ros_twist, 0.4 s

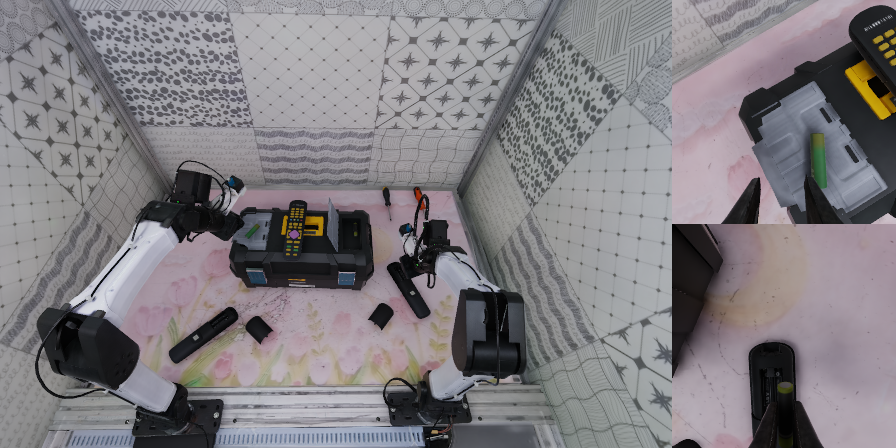R 372 -306 75, 43 14 -89, 34 -94 1, 9. L 422 187 238, 55 -27 -79, -53 -84 -8, 29. Camera -86 -51 896, 60 -4 -80, -3 -100 2

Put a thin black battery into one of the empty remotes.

right_twist: {linear: {x: 0.001, y: 0.000, z: 0.000}, angular: {x: 0.00, y: 0.00, z: 0.00}}
right_gripper: {position: 0.000}
left_twist: {linear: {x: 0.000, y: 0.000, z: 0.000}, angular: {x: 0.00, y: 0.00, z: 0.00}}
left_gripper: {position: 0.028}
